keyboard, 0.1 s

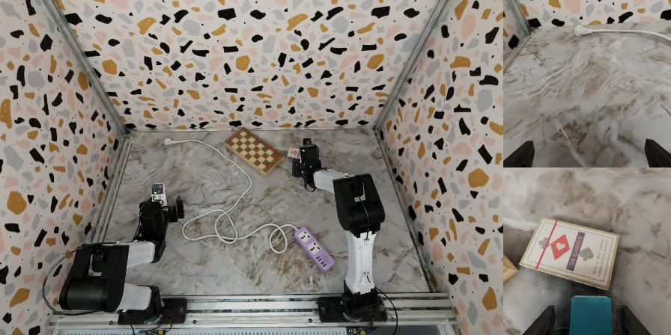R 205 943 661, 1 71 71, 100 -1 -1, 57. L -318 887 471, -12 43 90, 99 7 10, 95. Camera 964, -1 82 57, 100 1 0

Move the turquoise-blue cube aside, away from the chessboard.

R> x1
